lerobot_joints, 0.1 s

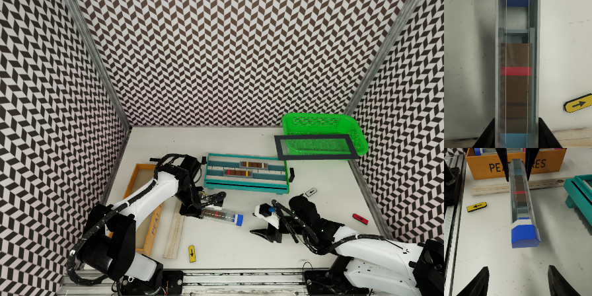R joints 43 61 17 13 -27 -17, 165 -42 113, 23 85 -47, 97 -25 1, 56. L joints -24 83 57 -58 21 74, 212 148 104, -7 -35 -93, -99 16 2, 37. Camera -129 80 883, 63 -1 -77, -1 -100 1
{"right_j1.pos": 43.0, "right_j2.pos": 61.4, "right_j3.pos": 16.7, "right_j4.pos": 13.2, "right_j5.pos": -27.2, "right_j6.pos": -17.3, "right_grip.pos": 60, "left_j1.pos": -23.6, "left_j2.pos": 83.4, "left_j3.pos": 56.7, "left_j4.pos": -57.8, "left_j5.pos": 21.1, "left_j6.pos": 73.7, "left_grip.pos": 39}

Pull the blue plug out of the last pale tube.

{"right_j1.pos": 43.0, "right_j2.pos": 61.4, "right_j3.pos": 16.7, "right_j4.pos": 13.2, "right_j5.pos": -27.2, "right_j6.pos": -17.3, "right_grip.pos": 60, "left_j1.pos": -24.1, "left_j2.pos": 84.8, "left_j3.pos": 57.1, "left_j4.pos": -56.5, "left_j5.pos": 24.4, "left_j6.pos": 77.8, "left_grip.pos": 27}
